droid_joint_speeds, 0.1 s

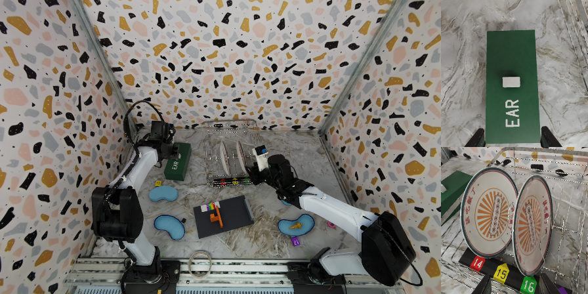R joints 33 82 50 1 1 8, 359 -73 187, 74 46 -49, 47 -87 -10, 41. L joints -3 98 81 -39 1 2, 437 280 178, 57 -5 -82, -10 -100 0, 46. Camera -110 67 870, 64 -1 -77, 1 -100 2

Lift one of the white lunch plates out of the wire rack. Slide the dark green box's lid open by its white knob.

[0.04, 0.31, 0.17, 0.12, 0.10, -0.06, 0.57, 0.01, 0.24, 0.03, 0.24, 0.01, 0.01, 0.50]
